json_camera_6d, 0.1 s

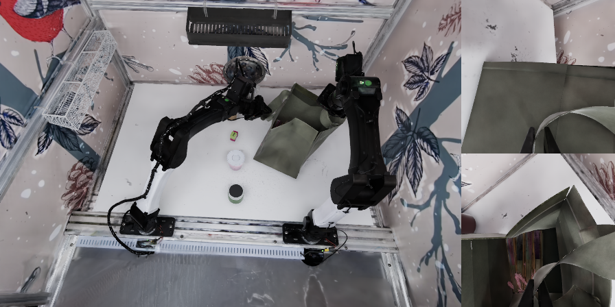R 337 -165 825, 13 -3 99, 80 60 -9, 7. L 154 -173 988, 82 6 57, 56 -27 -78, 10. Camera 944, 0 -49 -87
{"right": {"position": [0.337, -0.165, 0.825], "rotation": [0.589, -0.802, -0.098, 0.798, 0.596, -0.087], "gripper": 0.007}, "left": {"position": [0.154, -0.173, 0.988], "rotation": [-0.109, -0.961, 0.254, 0.564, -0.270, -0.780], "gripper": 0.010}}

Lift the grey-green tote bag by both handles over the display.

{"right": {"position": [0.326, -0.171, 0.816], "rotation": [0.671, -0.740, -0.042, 0.735, 0.656, 0.172], "gripper": 0.000}, "left": {"position": [0.146, -0.193, 0.958], "rotation": [-0.130, -0.947, 0.293, 0.486, -0.318, -0.814], "gripper": 0.000}}
